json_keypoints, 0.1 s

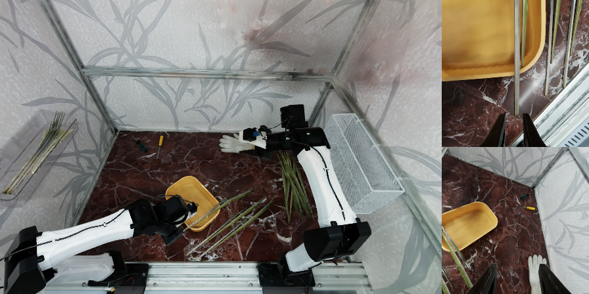R 339 -132 368, 31 80 -52, 89 -6 44, 44. L 132 104 112, 16 -20 -97, -79 -62 0, 20. Camera -109 -39 895, 64 -2 -77, 0 -100 3
{"right": {"points": [302.8, -228.1, 429.9, 310.8, -130.4, 353.7, 368.2, -134.0, 382.1]}, "left": {"points": [112.3, 128.4, 227.7, 116.0, 91.9, 111.7, 147.7, 116.7, 111.9]}}

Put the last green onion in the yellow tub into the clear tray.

{"right": {"points": [301.5, -227.7, 431.3, 307.5, -128.6, 356.5, 365.9, -131.9, 385.0]}, "left": {"points": [111.9, 129.0, 226.2, 114.9, 92.3, 110.1, 146.9, 117.5, 110.2]}}
